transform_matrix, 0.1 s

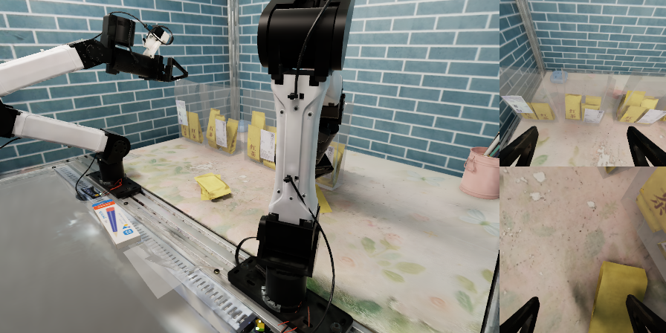R 281 -123 60, 19 47 -86, 90 -43 -3, 88. L 234 301 292, 96 0 -27, 1 -100 4, 92. Camera -292 -502 377, 67 63 -39, 68 -73 0
right matrix: 0.387 0.902 0.190 0.281 0.772 -0.430 0.468 -0.123 0.504 -0.034 -0.863 0.060; gripper: 0.088
left matrix: 0.268 0.014 0.963 0.234 0.045 -0.999 0.002 0.301 0.962 0.043 -0.269 0.292; gripper: 0.092

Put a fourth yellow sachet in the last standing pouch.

right matrix: 0.502 0.823 0.266 0.300 0.719 -0.568 0.401 -0.156 0.481 -0.009 -0.877 0.059
left matrix: 0.269 0.013 0.963 0.234 0.045 -0.999 0.001 0.301 0.962 0.043 -0.269 0.292
